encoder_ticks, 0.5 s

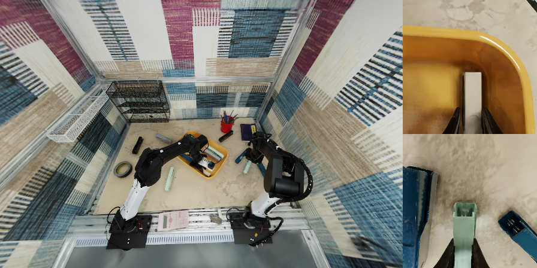R joints -13 99 64 -46 3 22, 323 -393 41, 12 -9 -99, -59 -81 0, 19. L joints -45 135 114 -69 29 83, 265 -74 44, -36 -33 -87, -78 62 8, 26. Camera -49 -65 794, 63 0 -78, -2 -100 -1
1898,3178,2775,1530,2086,2300,19,1536,3589,3347,1260,2378,2989,26

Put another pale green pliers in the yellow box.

1922,3119,2891,1367,2074,2225,0,1543,3536,3443,1151,2375,2924,25
